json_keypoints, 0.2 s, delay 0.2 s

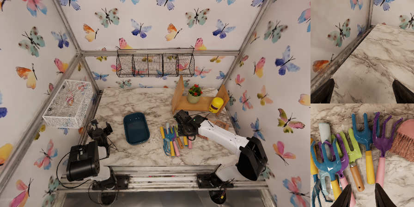R 260 -144 129, 33 -5 -94, -6 -100 3, 37. L 323 421 98, 85 42 -31, 45 -89 2, 93. Camera -110 51 902, 62 -1 -79, -1 -100 0
{"right": {"points": [220.8, -138.4, 242.2, 261.8, -116.1, 128.1, 258.2, -172.7, 129.9]}, "left": {"points": [221.0, 370.8, 135.5, 348.6, 370.6, 98.9, 298.0, 471.9, 97.1]}}

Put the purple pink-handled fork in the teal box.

{"right": {"points": [216.0, -174.8, 212.8, 267.7, -151.8, 103.3, 262.2, -208.0, 103.4]}, "left": {"points": [223.0, 374.0, 137.0, 351.0, 374.5, 101.9, 300.0, 475.6, 100.1]}}
